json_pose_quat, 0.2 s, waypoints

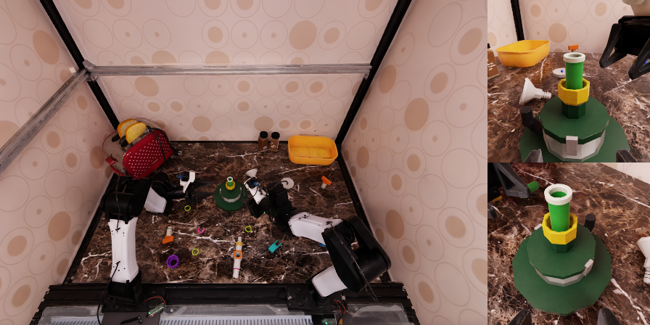R 335 -80 104, 63 61 -48, 70 -71 1, 47. L 387 89 90, 13 -99 0, -99 -13 1, 50. Camera -131 -52 878, 64 -1 -77, -1 -100 1
{"right": {"position": [0.335, -0.080, 0.104], "rotation": [0.190, -0.797, -0.328, -0.471], "gripper": 0.047}, "left": {"position": [0.387, 0.089, 0.090], "rotation": [0.467, 0.534, -0.466, 0.529], "gripper": 0.050}}

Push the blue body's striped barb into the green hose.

{"right": {"position": [0.307, -0.103, 0.098], "rotation": [0.179, -0.822, -0.357, -0.406], "gripper": 0.049}, "left": {"rotation": [0.466, 0.533, -0.466, 0.530]}}
